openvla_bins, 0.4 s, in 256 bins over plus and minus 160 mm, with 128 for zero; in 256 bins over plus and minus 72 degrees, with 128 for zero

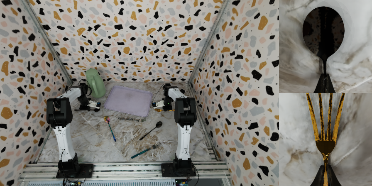R 211 137 1026, -1 64 77, -1 -77 64, 6. L -410 133 1010, -2 63 78, 1 78 -63, 4. Camera 886, 2 -64 -77

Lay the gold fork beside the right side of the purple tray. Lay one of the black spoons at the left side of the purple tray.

128 128 128 128 128 128 0 128 128 128 128 128 128 0
